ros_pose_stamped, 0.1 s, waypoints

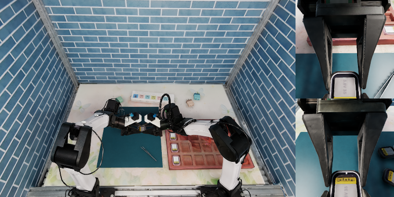R 305 62 106, -1 93 -38, 100 1 1, 36. L 305 96 107, 0 -86 -51, -100 -1 0, 36. Camera -121 65 881, 64 -2 -77, -1 -100 2
right_pose: {position: {x: 0.3049, y: 0.0623, z: 0.1057}, orientation: {x: -0.584, y: -0.590, z: -0.394, w: 0.394}}
right_gripper: {position: 0.0356}
left_pose: {position: {x: 0.3046, y: 0.0963, z: 0.1075}, orientation: {x: 0.617, y: -0.612, z: 0.349, w: 0.349}}
left_gripper: {position: 0.0363}

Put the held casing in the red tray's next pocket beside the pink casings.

right_pose: {position: {x: 0.3058, y: 0.0622, z: 0.1062}, orientation: {x: -0.588, y: -0.589, z: -0.395, w: 0.389}}
right_gripper: {position: 0.0291}
left_pose: {position: {x: 0.3043, y: 0.0958, z: 0.1075}, orientation: {x: 0.617, y: -0.612, z: 0.352, w: 0.349}}
left_gripper: {position: 0.0291}
